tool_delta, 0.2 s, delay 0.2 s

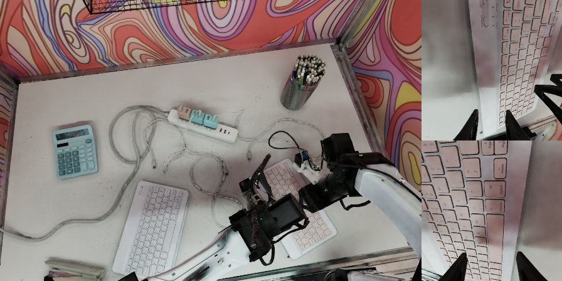R 274 758 109, -13 98 -13, 89 18 43, 57. L 160 741 55, 39 90 18, 81 -43 40, 31. Camera 792, 0 94 35, 100 0 0

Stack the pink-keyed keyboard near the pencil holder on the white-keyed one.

R510508517498504498501 L501482534503501497499
